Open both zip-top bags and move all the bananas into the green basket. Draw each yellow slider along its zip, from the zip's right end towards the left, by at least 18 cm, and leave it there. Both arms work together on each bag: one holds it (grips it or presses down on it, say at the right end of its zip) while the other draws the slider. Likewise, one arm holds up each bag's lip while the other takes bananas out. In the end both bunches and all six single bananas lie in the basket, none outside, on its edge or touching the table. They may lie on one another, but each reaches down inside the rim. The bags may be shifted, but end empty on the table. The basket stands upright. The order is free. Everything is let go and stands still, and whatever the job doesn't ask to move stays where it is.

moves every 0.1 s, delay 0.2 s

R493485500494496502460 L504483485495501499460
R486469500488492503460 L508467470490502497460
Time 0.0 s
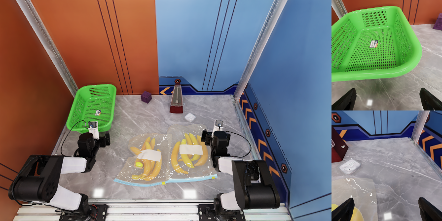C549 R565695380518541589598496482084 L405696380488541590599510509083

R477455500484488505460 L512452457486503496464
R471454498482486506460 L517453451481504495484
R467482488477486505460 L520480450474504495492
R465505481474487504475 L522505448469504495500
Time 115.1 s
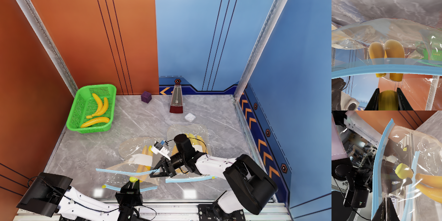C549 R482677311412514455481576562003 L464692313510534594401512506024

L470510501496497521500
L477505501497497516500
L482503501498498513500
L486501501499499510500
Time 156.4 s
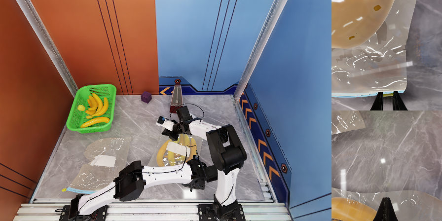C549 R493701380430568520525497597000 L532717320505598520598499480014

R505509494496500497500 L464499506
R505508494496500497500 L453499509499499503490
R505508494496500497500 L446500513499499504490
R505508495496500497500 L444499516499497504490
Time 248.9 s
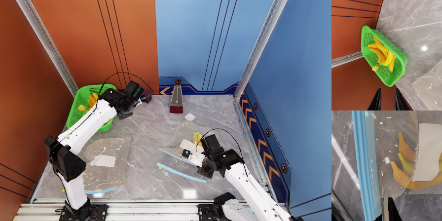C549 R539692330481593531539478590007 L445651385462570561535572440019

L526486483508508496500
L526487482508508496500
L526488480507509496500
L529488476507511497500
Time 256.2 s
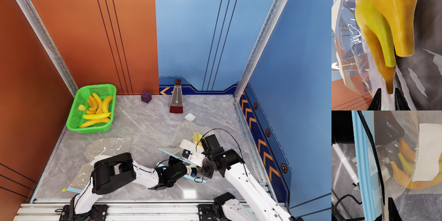C549 R539692329481593531539478590008 L518714354530544585485590459019

L504502504
L504503505
L503503505
L502503503500502501481
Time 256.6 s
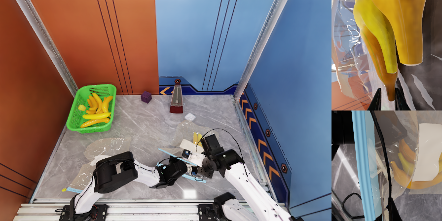C549 R539692329481593531539478590008 L519715356531543585485590459019

L500504500500502502481
L500503499500502502495
L500503499
L500504499
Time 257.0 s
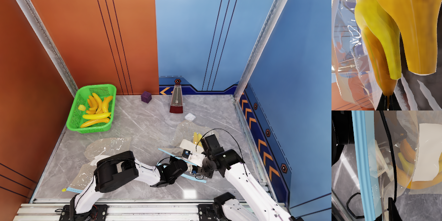C549 R539692329481593531539478590008 L519715357531543585485590460003

L499503498
L499503498
L499503498
L499503499
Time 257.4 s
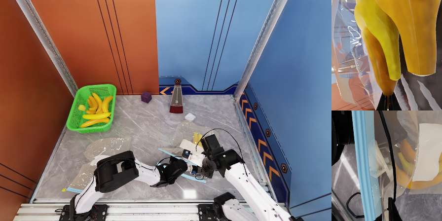C549 R539692329481593531539478590008 L519715357532543585484590460003

L498503499
L498503499
L498503499
L498503499
L498503499
L498503499
L498503499
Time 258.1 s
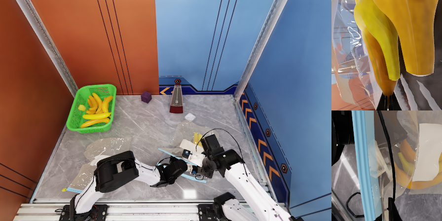C549 R539692329481593531539478590008 L519715357532543585484590460003

L498503499
L498503499
L498503499
L498503499
L499503499
L499503499
L499503499
L492502497498497500498
L486501496498495500498
L479500492497493499498
L472500488497492500498
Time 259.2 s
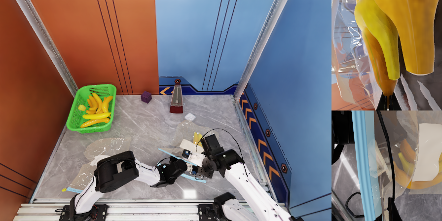C549 R539692329481593531539478590008 L518714356532542585487591460003

L468499483497491501498
L467496480498491502498
L467491472499494504498
L466490467499496505498
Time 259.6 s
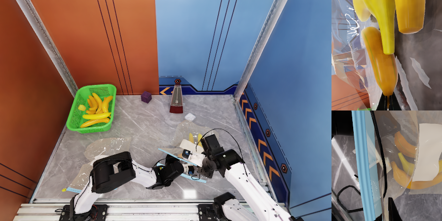C549 R539692329481593531539478590008 L510715352527545585492589456003

L476490475500497505498
L482490472500500505498
L484490467501502505498
L484489463500504505498
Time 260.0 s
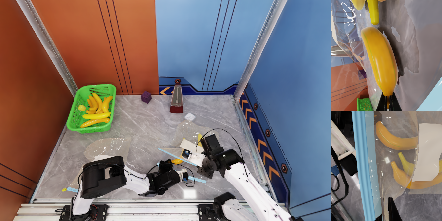C549 R539692329481593531539478590008 L504714344523546586489589455003

L488487458500505504498
L491487457500506503498
L493486454500507502498
L496487468499505501498
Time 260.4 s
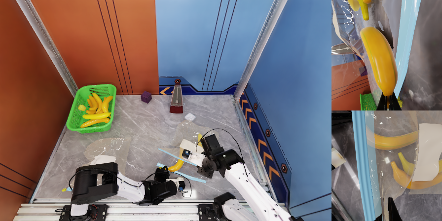C549 R539692329481593531539478590008 L499713332524547585482588457003

L498484469499503500498
L498481466499502499498
L497476457499503498498
L496469456499502497498
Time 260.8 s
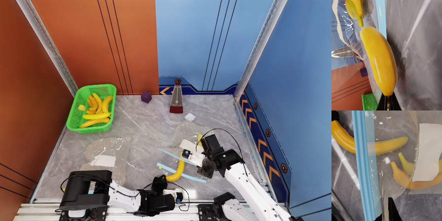C549 R539692329481593531539478590008 L496712319527548583476587457003

L495463463499500495498
L495461471499498495498
L497464483500496493498
L498462491501495492498
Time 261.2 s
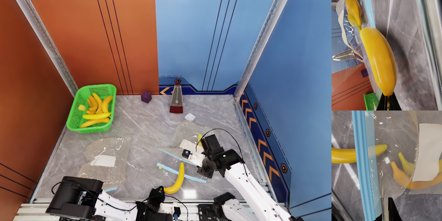C549 R539692329481593531539478590008 L494708307529552580472585455003

L498461494502495492498
L500459494503496491498
L502459494503496490498
L503461495503497490498
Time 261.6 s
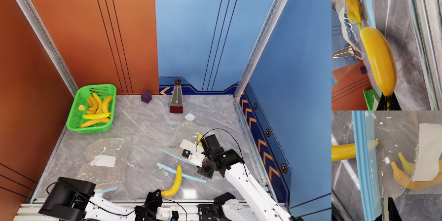C549 R539692329481593531539478590008 L491705304526553580472584453003

L503463496503497491498
L504464497503497490498
L505464497503498490498
L506464496504498490498
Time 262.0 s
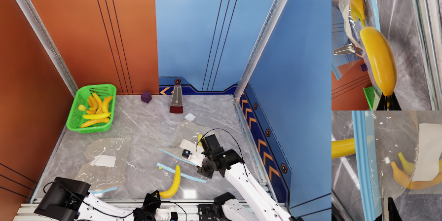C549 R539692329481593531539478590008 L490702303525554581473584453003

L507465497504498490498
L509467498503499490498
L508470500503499490498
L508472500503499490498
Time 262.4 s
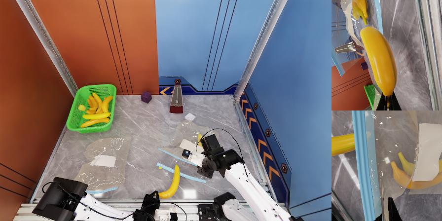C549 R539692329481593531539478590008 L489700302524553581474584453003

L509472500503499490498
L509472500503500490498
L509475499503500491498
L506484499502500494498
